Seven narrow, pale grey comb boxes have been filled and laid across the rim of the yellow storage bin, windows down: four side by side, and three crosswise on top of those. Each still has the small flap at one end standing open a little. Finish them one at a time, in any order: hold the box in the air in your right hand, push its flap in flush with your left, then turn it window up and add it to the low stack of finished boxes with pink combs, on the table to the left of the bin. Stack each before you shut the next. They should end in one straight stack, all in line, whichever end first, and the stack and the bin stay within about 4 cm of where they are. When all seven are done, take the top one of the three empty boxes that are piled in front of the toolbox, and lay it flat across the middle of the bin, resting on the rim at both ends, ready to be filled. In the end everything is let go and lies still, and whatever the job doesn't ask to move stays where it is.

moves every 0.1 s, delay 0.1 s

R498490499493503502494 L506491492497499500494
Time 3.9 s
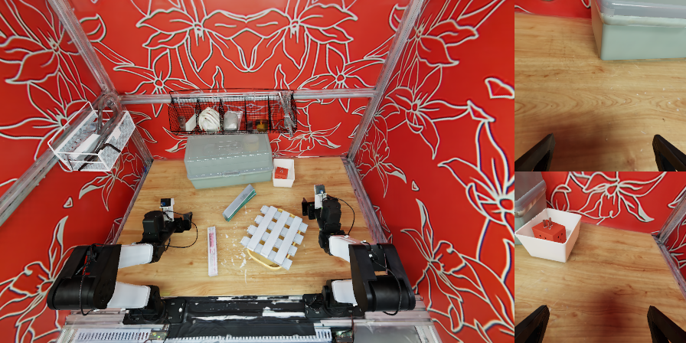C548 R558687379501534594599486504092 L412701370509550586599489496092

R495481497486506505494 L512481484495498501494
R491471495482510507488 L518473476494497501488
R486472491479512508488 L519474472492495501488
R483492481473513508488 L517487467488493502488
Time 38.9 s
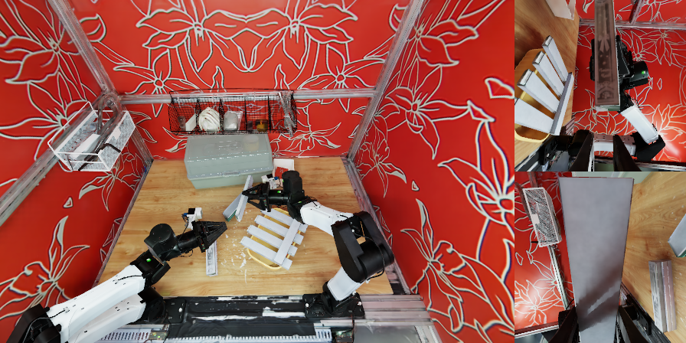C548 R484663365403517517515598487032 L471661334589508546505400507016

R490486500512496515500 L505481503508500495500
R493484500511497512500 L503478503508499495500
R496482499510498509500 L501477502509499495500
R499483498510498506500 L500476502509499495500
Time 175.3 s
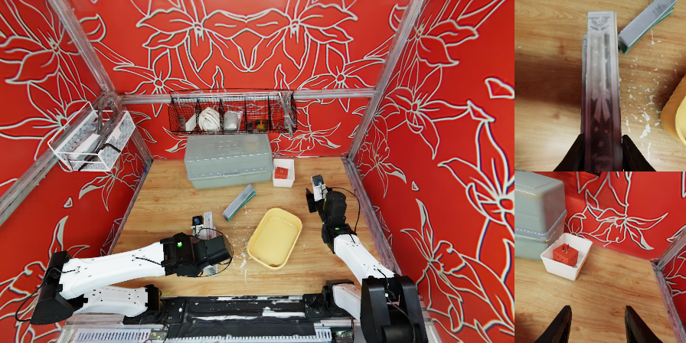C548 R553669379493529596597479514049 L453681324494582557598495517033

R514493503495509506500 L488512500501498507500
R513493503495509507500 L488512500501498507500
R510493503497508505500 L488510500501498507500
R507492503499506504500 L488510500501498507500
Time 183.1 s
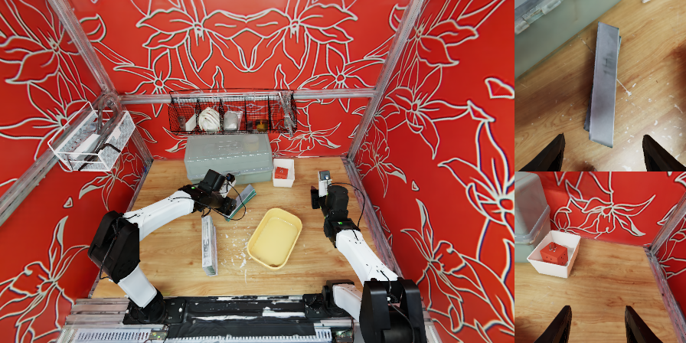C548 R558667379501535594599487504049 L464690375525585546586503448072

L513499518503506495500
L512497517503505495500
L510495515503504495500
L509493514503502494500
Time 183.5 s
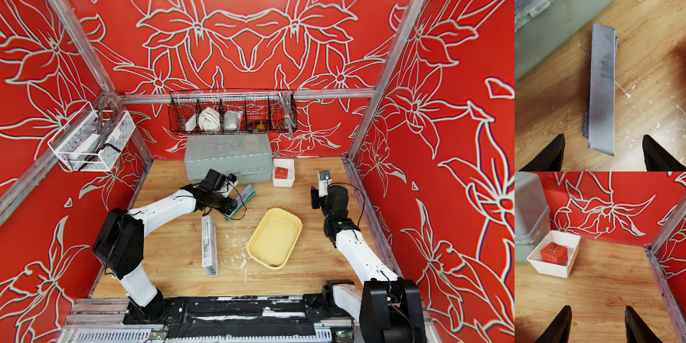C548 R558667379501535594599487504049 L466691377527585545583503444072

L509492514503502494500
L508492514503501495500
L508493513503501495500
L507494511503501496500
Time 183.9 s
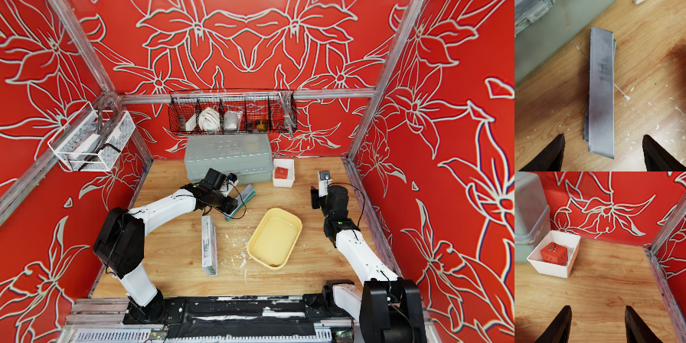C548 R558667379501535594599487504049 L466691378529584545582502443072

L504497506502501497500
L503499503
hold
hold
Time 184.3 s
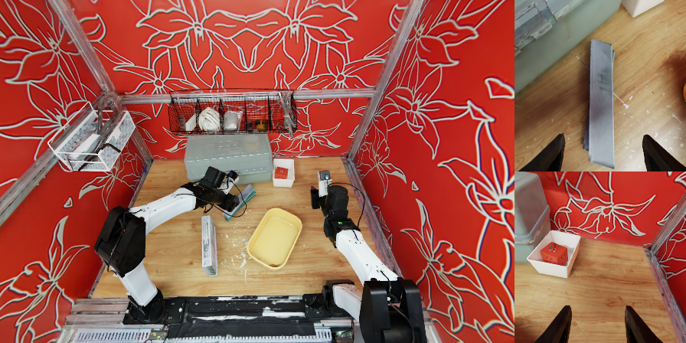C548 R558667379501535594599487504049 L468690380532582547582501443072

hold
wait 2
L505508509
L511517519
L515525525
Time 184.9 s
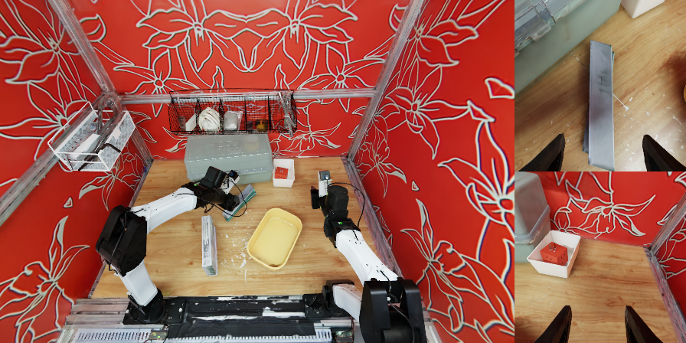C548 R558667379501535594599487504049 L469691382532582547582501443072

L514528523
L509518515
L507513511
L506510509
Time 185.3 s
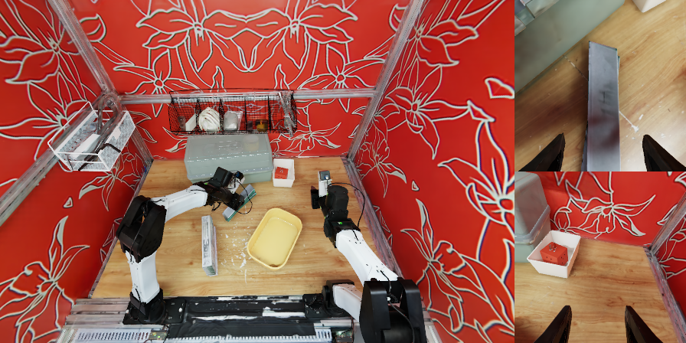C548 R558667379501535594599487504049 L472700388531583545582501442072

L506512508
L504511505
L502510503
L502508501
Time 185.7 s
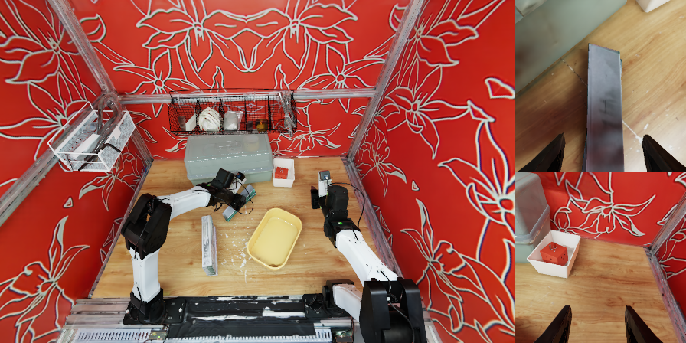C548 R558667379501535594599487504049 L474703390532583546582501442072

L501510500
L500513498
L499516496
L498518495
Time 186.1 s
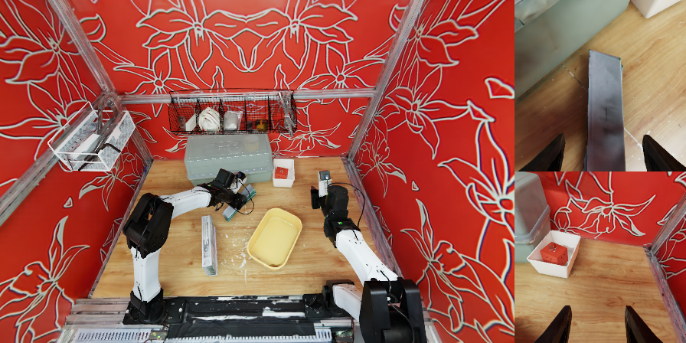C548 R558667379501535594599487504049 L474704392533581548582501442072

L497517493497499501500
L497514493497499501500
L497512493497499501500
L497511493
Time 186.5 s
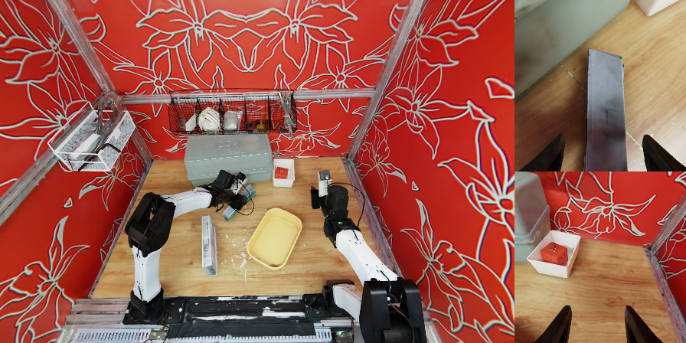C548 R558667379501535594599487504049 L475705392533581549582501442072

L497511493497499501500
L497511493497499502500
L497510493
L498507495
L499504496
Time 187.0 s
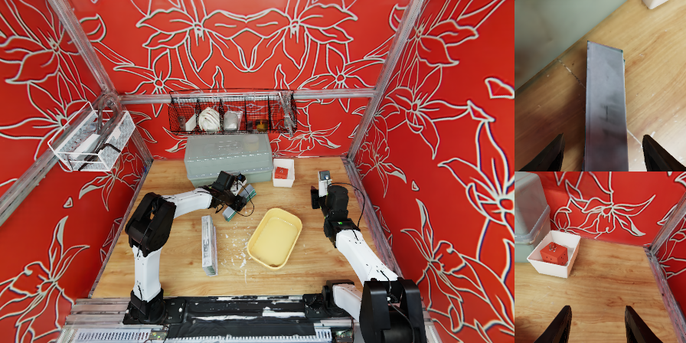C548 R558667379501535594599487504049 L474707391532582547582501442072

L499502498
hold
hold
hold
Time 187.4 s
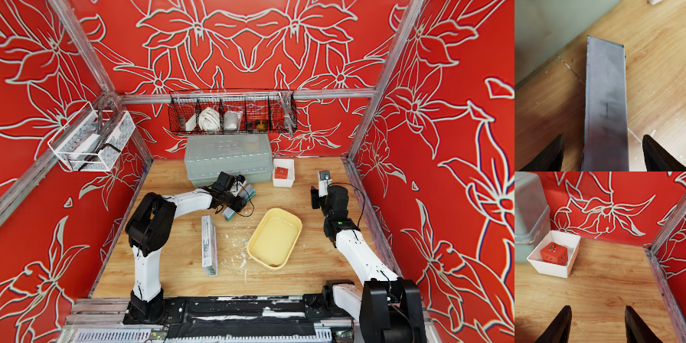C548 R558667379501535594599487504049 L474708391532582547582500443072

hold
L499500500500500500495
L499500500500500500495
L500500499500500500492
L501499499500501500492
L500499500500501500492
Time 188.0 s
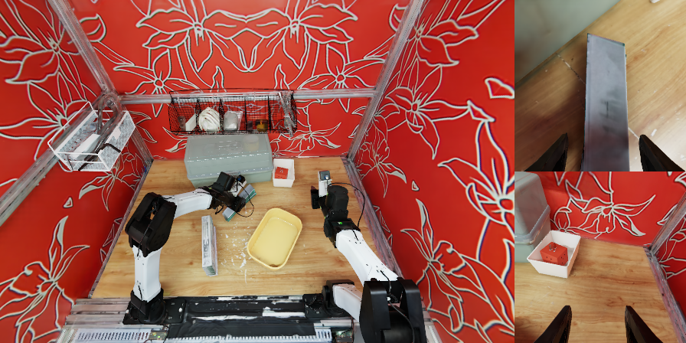C548 R558667379501535594599487504049 L474708390532583547582500443061

L500499501500500500492
L501499500500500500492
L501498500501501500492
L500498501501500500492
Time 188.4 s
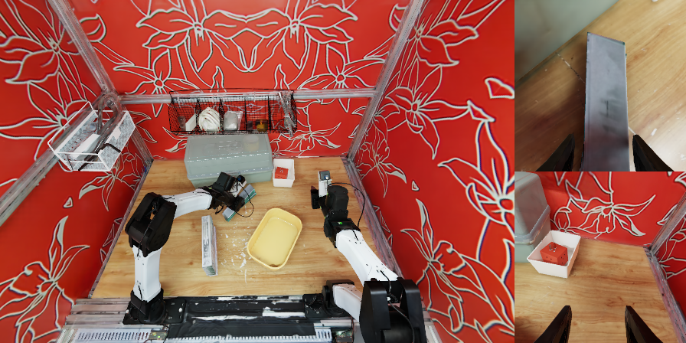C548 R558667379501535594599487504049 L474708390532583546582500443051

L500498501501500500492
L501498501501500500492
L500498501501500500492
L500498501501500500492
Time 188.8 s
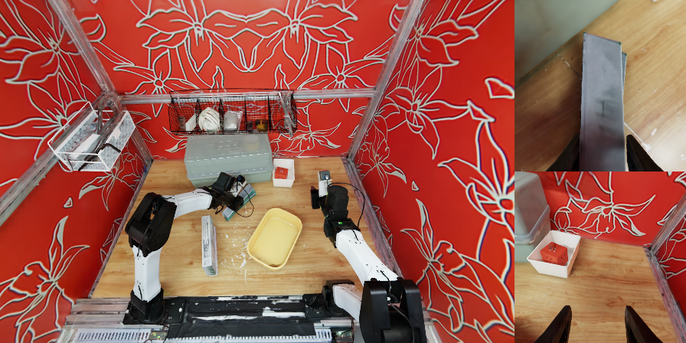C548 R558667379501535594599487504049 L474708390532583546582501443040

L500498501500500500492
L500498501500500499495
L500498501500500499495
L501496500500500499506
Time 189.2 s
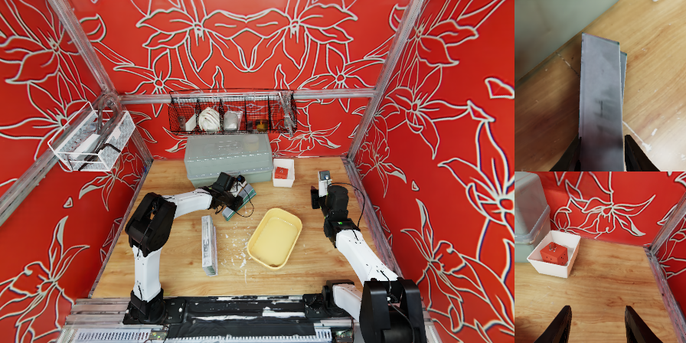C548 R558667379501535594599487504049 L473708390531583547582501443037

L502495500
L501484500
L500474501
L503462499501509499500
L507450497502517499500
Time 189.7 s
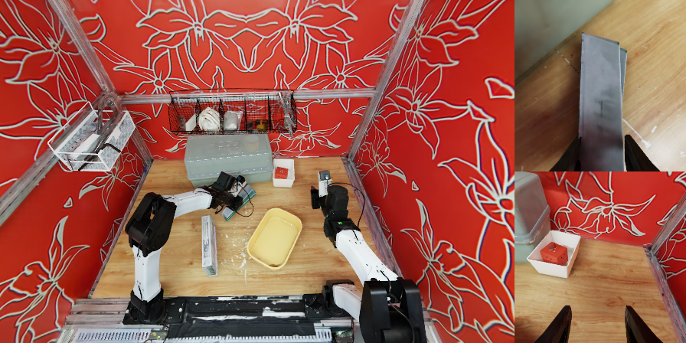C548 R558667379501535594599487504049 L473708390531584545582501443037

L513447491503525498500
L516450485502528497500
L519460475501530498500
L523467468499531498500
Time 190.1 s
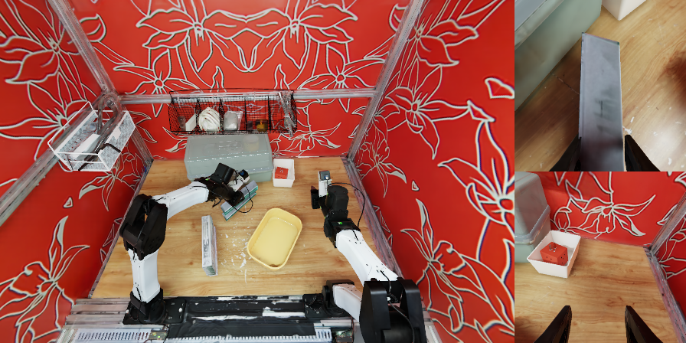C548 R558667379501535594599487504049 L477696388539583539569502428037

L528471462499532498500
L533471459500532498500
L528475466501525497500
L528476466501524496500
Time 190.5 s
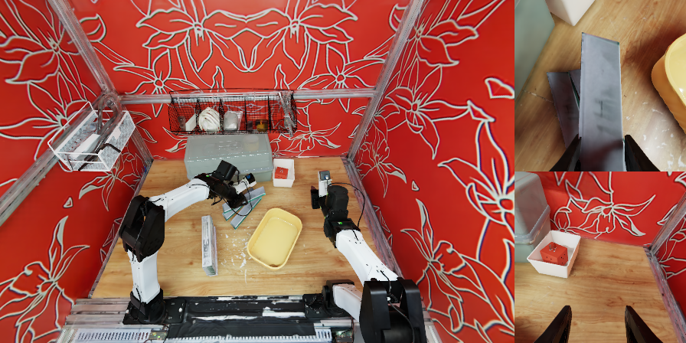C548 R558667379501535594599487504049 L483692379547584526547501412037

L528478466501524496500
L526478470501521496500
L530480467501522496500
L531483464500523496500
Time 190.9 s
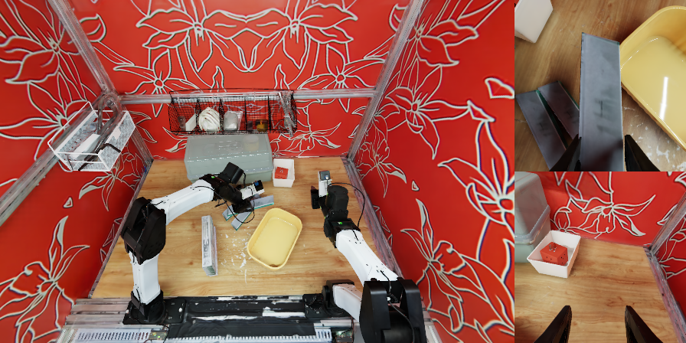C548 R558667379501535594599487504049 L491690370551585516528501404037

L527485468500521496500
L528489466499522496500
L528495464499523497500
L525498469498520497500
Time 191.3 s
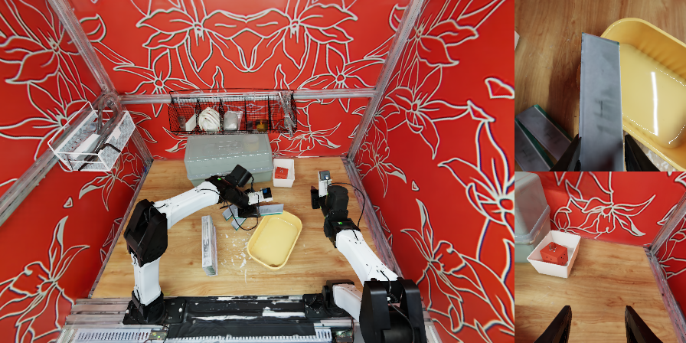C548 R558667379501535594599487504049 L498687361554584507509502400037

L527504466497523498500
L527508465497525498500
L521506472497520498500
L520506471497521498500
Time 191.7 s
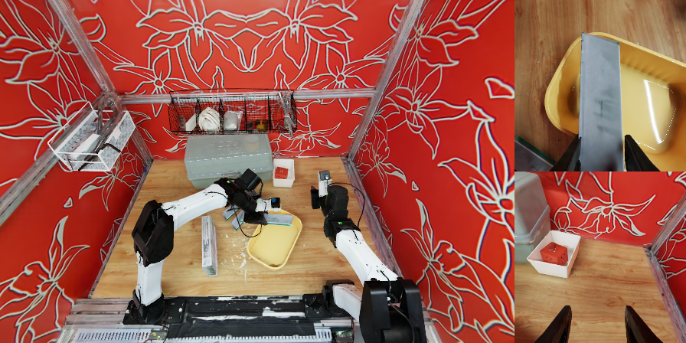C548 R558667379501535594599487504049 L507690352554584494486502401037

L518505473497521498500
L517505476497520498500
L515508476496521498500
L511509478495520499500
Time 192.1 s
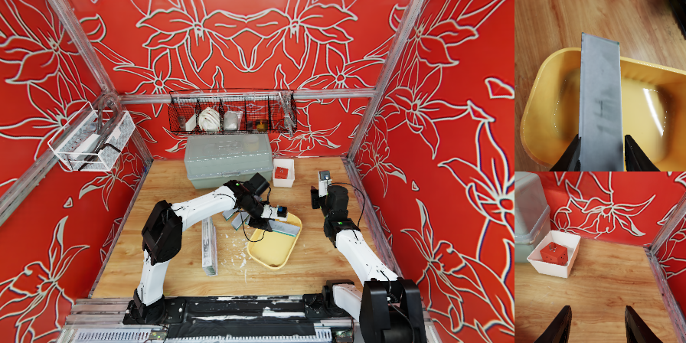C548 R558667379501535594599487504049 L511691347553584487471503404037

L509507481496518499500
L507506482496516499500
L505503483495512499500
L504503486495509498500
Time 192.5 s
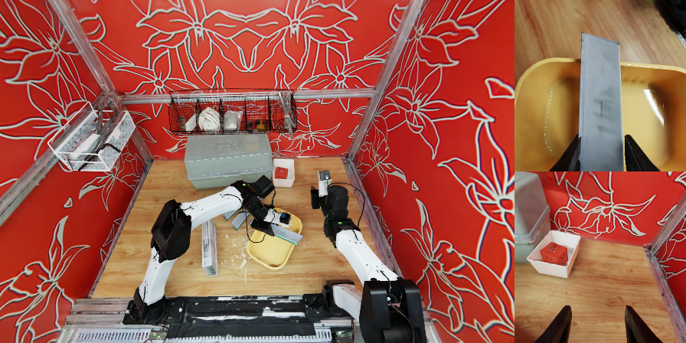C548 R558667379501535594599487504049 L514694344550584479457503410037

L503505489495506498500
L503507490495504498500
L503510490495503499500
L502510490495503499500
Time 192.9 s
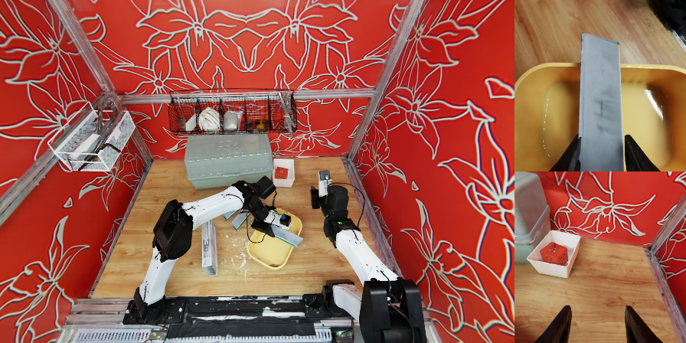C548 R558667379501535594599487504049 L514695344550584478454503411037

L502509490495503499500
L502508490495503499500
L502506491495503499500
L502506490494503499500
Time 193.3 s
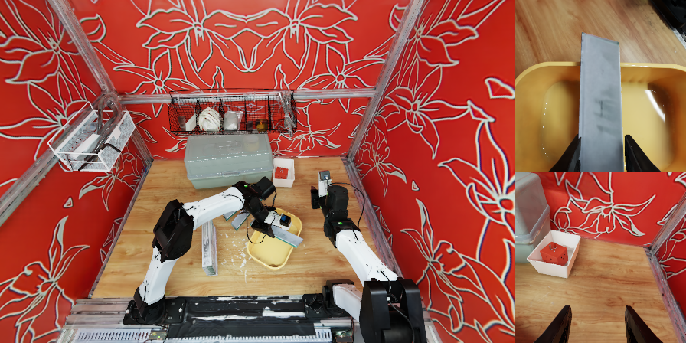C548 R558667379501535594599487504049 L514696344550584478454504411037

L502506490494502499500
L501505491495502500500
L501502493497501500500
L500500495
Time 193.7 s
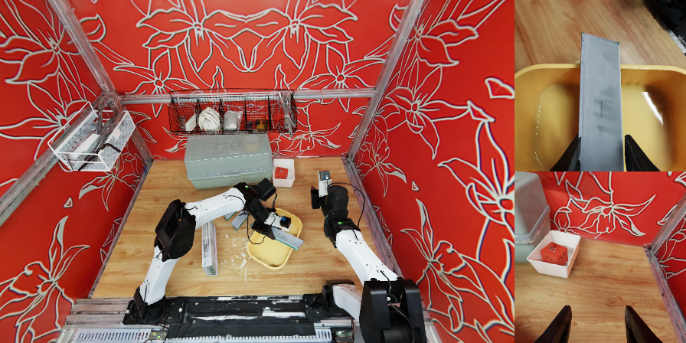C548 R558667379501535594599487504049 L515697342550583474452501412037

L499500497
hold
hold
hold
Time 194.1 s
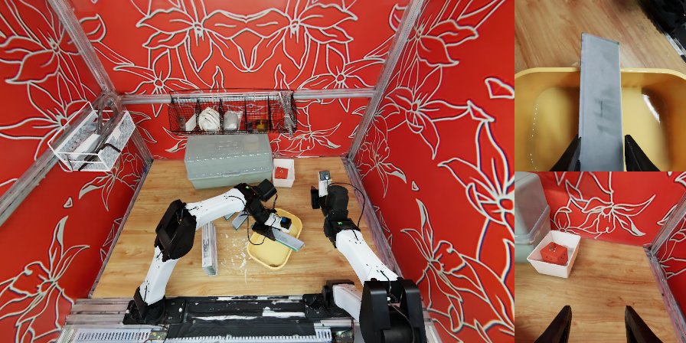C548 R558667379501535594599487504049 L515697341550582472452500412037

hold
L499500501500500500539
L500501501500500500539
L500501501500500500523
hold
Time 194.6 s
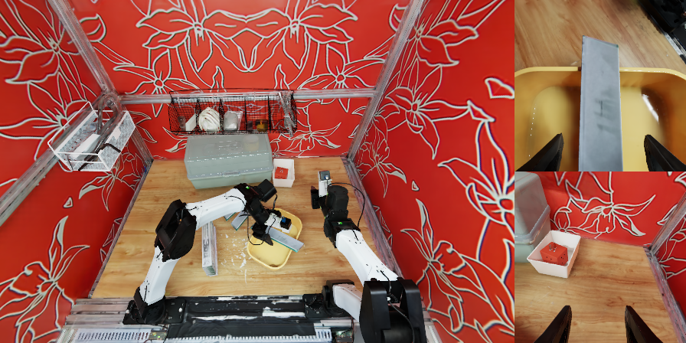C548 R558667379501535594599487504049 L515697341549582472452499412076

L500500501
hold
L500492501
L500485502
L494466506
L489449511
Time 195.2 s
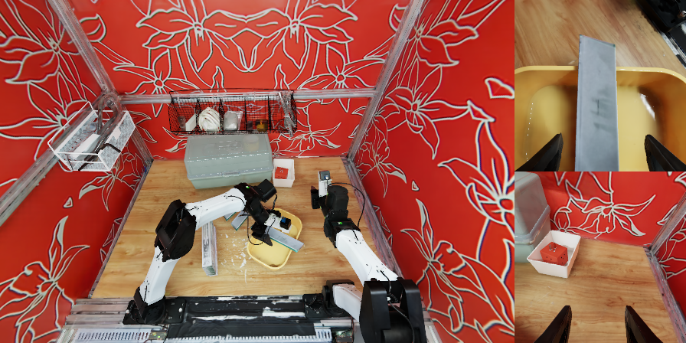C548 R558667379501535594599487504049 L514696340548583471451498413076

L481438514
L472434516
L475452510
L482472501
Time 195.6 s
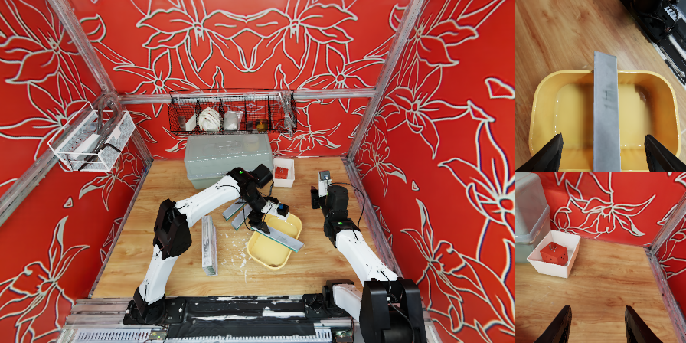C548 R558667379501535594599487504049 L510677347551582474452502412076

L489490494
L494492496
L498492498
L500491499
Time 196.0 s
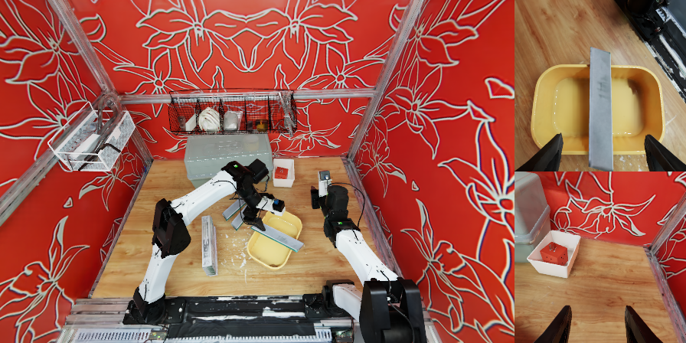C548 R558667379501535594599487504049 L507677345548583471452498413076

L500491500
L501491501
L501492501
L501492501
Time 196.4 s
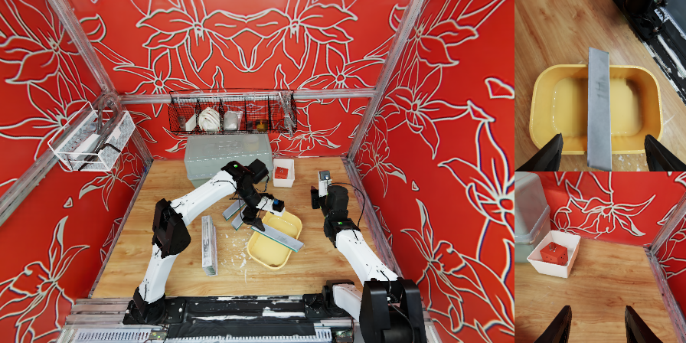C548 R558667379501535594599487504049 L507677345548583471451497413076

L500494500
L500494500
L500495500
L500497500
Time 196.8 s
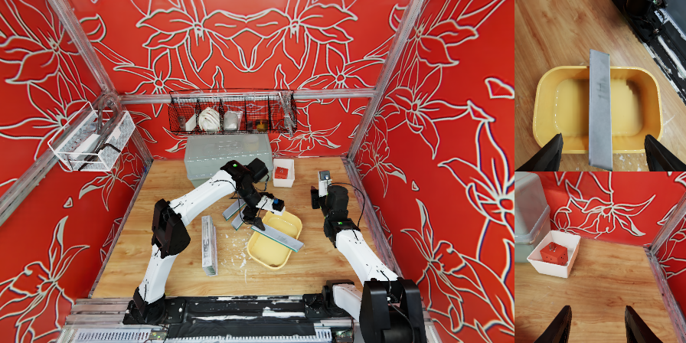C548 R558667379501535594599487504049 L507676345549582471451499413076

hold
hold
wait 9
L491502508500492502495
L482503516499483503495
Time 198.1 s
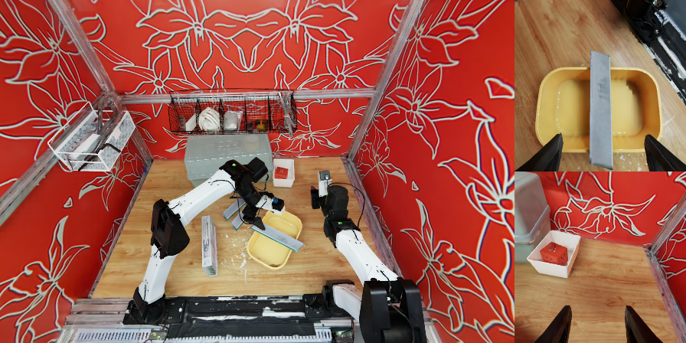C548 R558667379501535594599487504049 L507675345550582472451500413075

L473505523499476505492
L469504531500472506492
L470508534501470507492
L472512533501470508492
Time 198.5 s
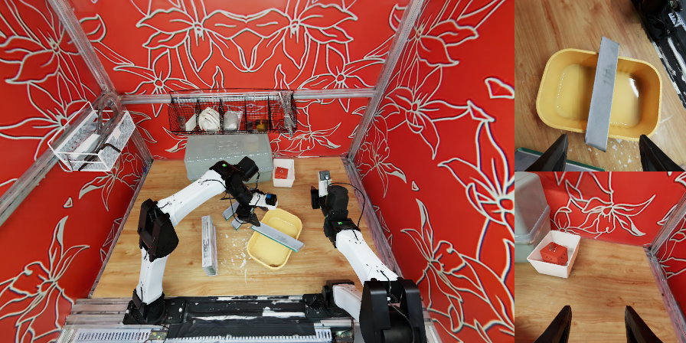C548 R558667379501535594599487504049 L500675349552583480469496405064

L472517531500469508492
L472518532501469508493
L472519532501468508500
L473518532502468508500
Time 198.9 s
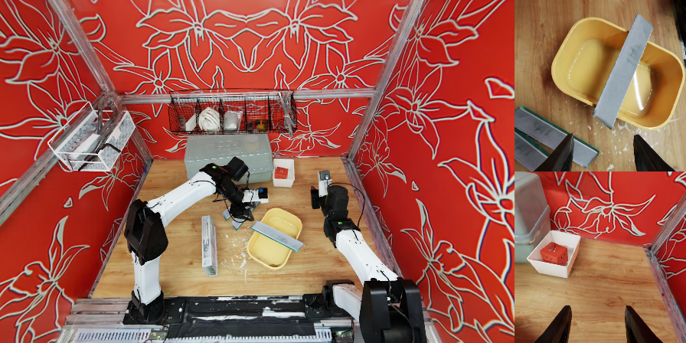C548 R558667379501535594599487504049 L492679356550586492496493400054

L475520531502468508500
L475521530502468507500
L476522529502467507500
L476523528502467507500
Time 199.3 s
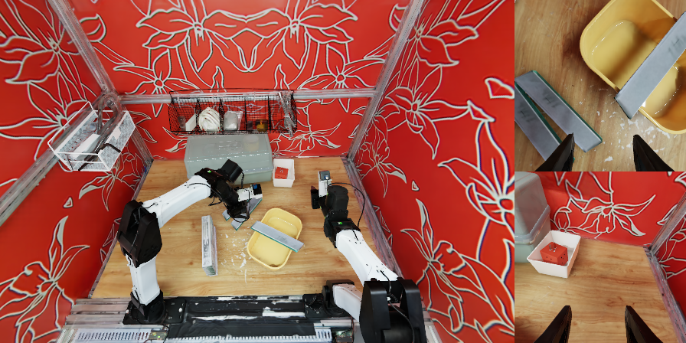C548 R558667379501535594599487504049 L485685361545589504523492403053

L478522527502467508500
L480522526502467508500
L484516522503474506500
L485518519503476506500
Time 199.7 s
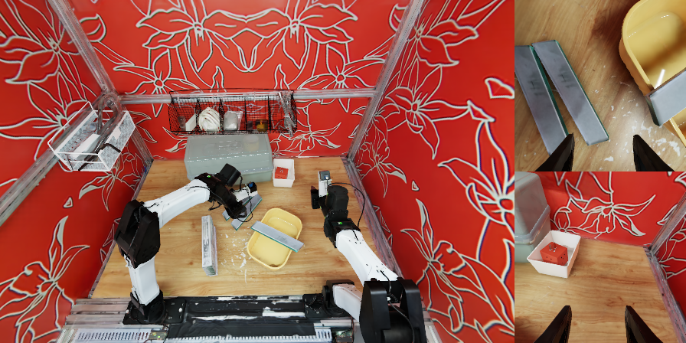C548 R558667379501535594599487504049 L480691366537592514549494413053

L487519516502478506500
L488519514502478506500
L490516512502483505500
L491518510501484505500
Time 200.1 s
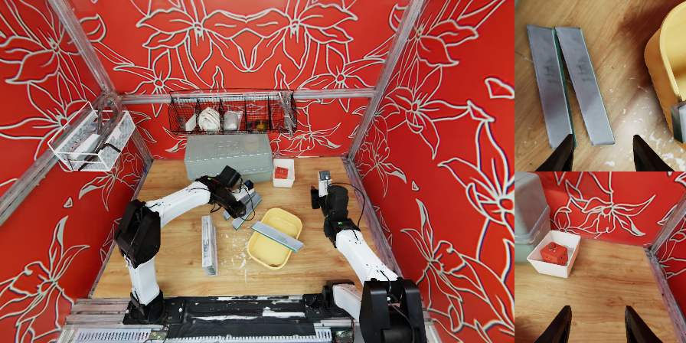C548 R558667379501535594599487504049 L478694369531593521564496423053

L492518508501486505500
L493520507501486506500
L493522505500486506500
L494523505500486507500
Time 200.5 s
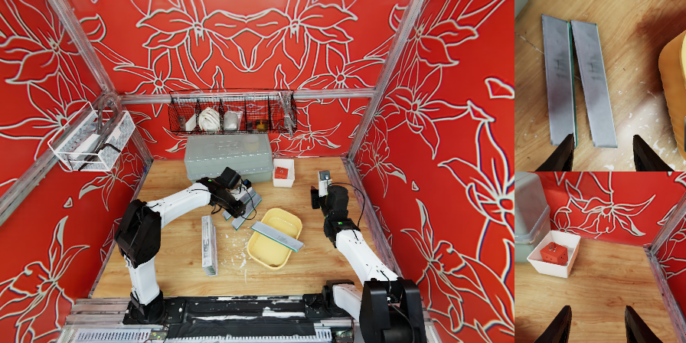C548 R558667379501535594599487504049 L476696370528593525572497431053

L494523505500488507500
L494522505500491506500
L493520504500493506500
L493519504500495505500
